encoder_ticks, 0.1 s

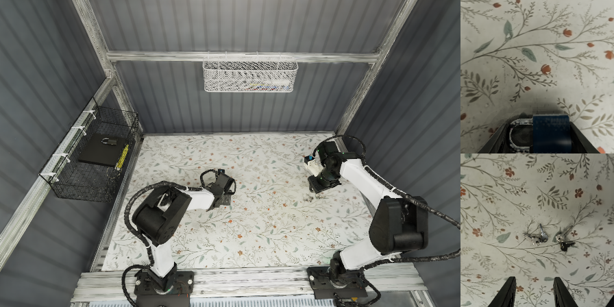R joints 3 88 67 -57 2 -16, 309 -290 119, 19 -1 -98, 32 -94 7, 39. L joints -36 103 49 -4 -15 -23, 345 112 14, 56 -7 -83, -14 -99 -1, 62. Camera -151 86 890, 65 -2 -76, -3 -100 1
2080,3051,2808,1399,2068,1865,39,1643,3219,2601,1998,1872,1785,62

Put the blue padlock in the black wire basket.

2080,3051,2808,1399,2068,1865,39,1643,3208,2607,1978,1871,1786,21
